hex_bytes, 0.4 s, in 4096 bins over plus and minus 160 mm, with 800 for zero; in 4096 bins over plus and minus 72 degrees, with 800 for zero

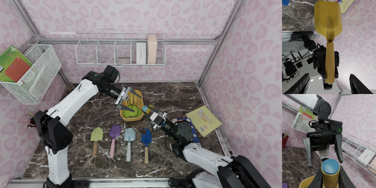R 20 507 327, -78 -27 57, 62 -46 64, 25. L -28 516 365, 87 39 -29, 47 -53 70, 68. Camera 803, 0 77 64, 100 0 0

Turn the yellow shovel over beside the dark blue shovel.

7FB8068007FD7FB805FFF8088038058028017FB455
